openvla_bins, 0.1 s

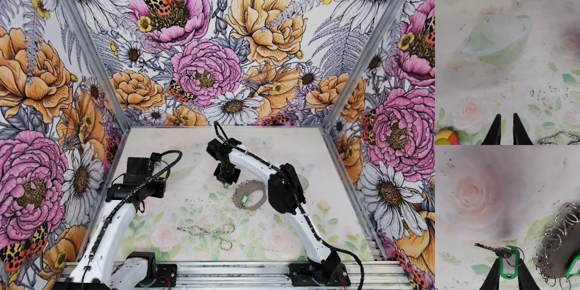R 42 171 958, 1 65 76, 93 27 -24, 20. L -220 146 809, 12 6 99, 98 15 -13, 14. Camera 886, 0 -65 -76

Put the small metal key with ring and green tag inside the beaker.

134 123 120 127 128 128 40 128 128 128 128 128 128 40
